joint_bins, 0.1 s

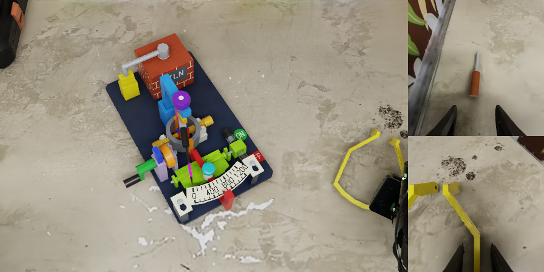R joints -1 61 11 4 20 21, 256 -357 28, 65 -33 -68, -48 -88 -2, 34. L joints 66 75 23 -8 45 51, 209 474 44, 79 1 -62, 2 -100 1, 45. Camera 11 17 709, 46 -3 -89, -3 -100 2

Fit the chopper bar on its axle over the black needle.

128 128 128 127 129 128 93 128 128 128 128 128 128 124
